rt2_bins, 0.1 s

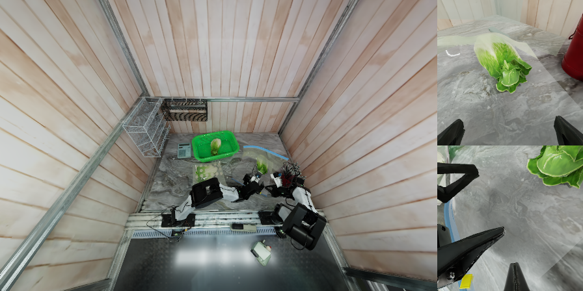R 174 -278 52, 47 58 -67, 34 -82 -47, 0. L 235 -214 71, 71 -61 -35, -66 -75 -3, 91. Camera -128 64 886, 63 -2 -77, -2 -100 0

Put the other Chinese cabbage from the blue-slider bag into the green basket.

0 128 128 128 128 128 128 255 132 126 126 127 126 131 2
